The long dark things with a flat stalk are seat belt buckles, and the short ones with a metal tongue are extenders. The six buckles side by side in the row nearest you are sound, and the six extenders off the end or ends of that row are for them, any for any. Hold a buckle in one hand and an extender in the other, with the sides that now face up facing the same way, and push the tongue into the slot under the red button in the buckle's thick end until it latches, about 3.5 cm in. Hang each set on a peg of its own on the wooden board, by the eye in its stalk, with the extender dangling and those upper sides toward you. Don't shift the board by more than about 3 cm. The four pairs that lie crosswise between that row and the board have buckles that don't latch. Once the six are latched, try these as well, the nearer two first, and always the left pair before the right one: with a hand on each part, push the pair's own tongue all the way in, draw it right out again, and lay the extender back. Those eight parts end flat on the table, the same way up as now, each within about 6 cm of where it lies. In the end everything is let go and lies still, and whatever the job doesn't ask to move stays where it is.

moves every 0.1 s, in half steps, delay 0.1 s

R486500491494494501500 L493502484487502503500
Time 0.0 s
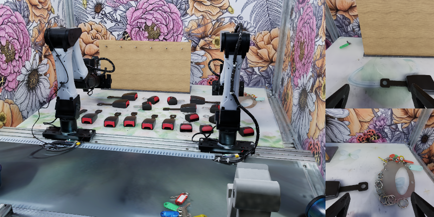C522 R578622616527531591596494474092 L427622644516527595599499484092

R471498480490488500500 L484502466474502507500
R448494463482478500500 L472500439452504513500
R426492452476468499500 L463502421437508518500
R412506443467462499475 L462524406420510522471
R409528436461460500475 L463552390407514524471
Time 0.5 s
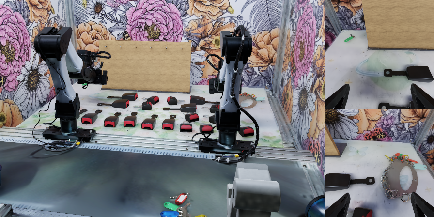C522 R572618612518535592598492483087 L422617637514542590599501484086

R410546431455460499487 L465578374397514524485
R413552429455458499500 L462578366397514524500
R414550431457458499500 L463566362399516522500
R414544431459460500500 L463558364404516521500
R413540435462460498500 L461556363404514521500
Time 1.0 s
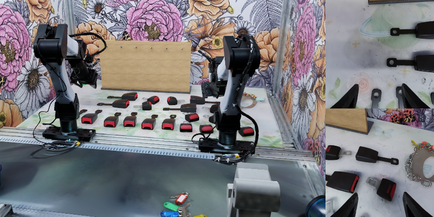C522 R555623601496555583599492510068 L414623621509583555597505478064

R415530438464460499500 L459550363406514521500
R418528440465460499500 L454542364405512523500
R420528441467460499500 L452536366407512524500
R431524447471466500500 L457528381420512522500
R444522456475472501500 L463518394431510518500
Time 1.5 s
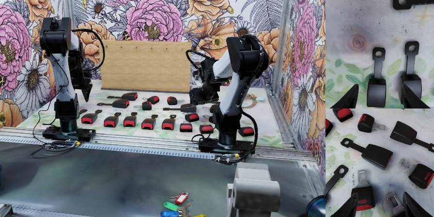C522 R539630590478572566593496536068 L407632602500600505595501470064

R465512470482482500500 L474504425452508513500
R481504484489490502500 L482494449470504508500
R489496494496494501500 L489488465481504504500
R490492498 L492488472485502503500
R492492500 L493488474485502501500
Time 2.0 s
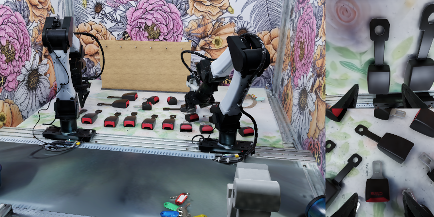C522 R535633586473577557590500544068 L404635595494599486594501466064

R492492500 L493490474485500501500
R492492500 L495492476487500502500
R494496499 L498496479489500502500
L499498485492502500500
L500498492
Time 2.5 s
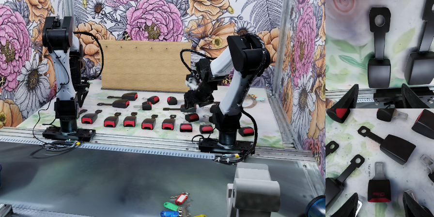C522 R534632586471577556589500545068 L403633592493598482594500466064

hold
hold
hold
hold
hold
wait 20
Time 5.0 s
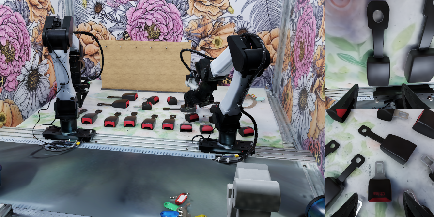C522 R533632586471578556589500546068 L403633591493598480594500465064

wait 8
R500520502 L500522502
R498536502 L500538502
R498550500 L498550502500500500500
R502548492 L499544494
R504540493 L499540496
